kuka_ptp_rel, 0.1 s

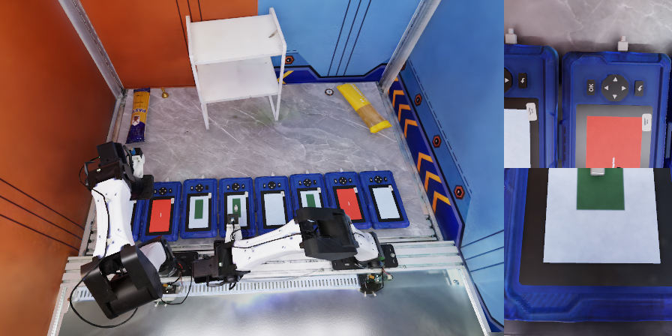R joints 96 125 86 -55 34 96, 57 90 20, 57 0 -82, 1 -100 1, 77. L joints 20 59 46 -59 6 18, 202 363 127, 31 2 -95, 4 -100 -1, 26. Camera -179 48 912, 50 -2 -87, -4 -100 0

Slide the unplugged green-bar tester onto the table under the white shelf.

R: GRIP(77.6)
L: PTP_REL {A1 0.22, A2 -0.06, A3 0.03, A4 -0.04, A5 0.13, A6 0.18}
L: GRIP(26.3)
